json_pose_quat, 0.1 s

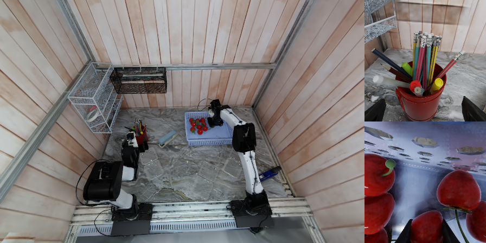R 547 -195 22, 28 5 -96, 20 -98 0, 34. L 377 316 130, 98 6 -17, 7 -100 3, 94. Camera -125 51 900, 63 -2 -78, -3 -100 -1
{"right": {"position": [0.547, -0.195, 0.022], "rotation": [0.012, -0.985, -0.098, -0.144], "gripper": 0.034}, "left": {"position": [0.377, 0.316, 0.130], "rotation": [0.009, -0.765, -0.038, -0.643], "gripper": 0.094}}

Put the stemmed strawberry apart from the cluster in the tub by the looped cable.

{"right": {"position": [0.543, -0.195, 0.055], "rotation": [0.011, -0.984, -0.098, -0.147], "gripper": 0.031}}
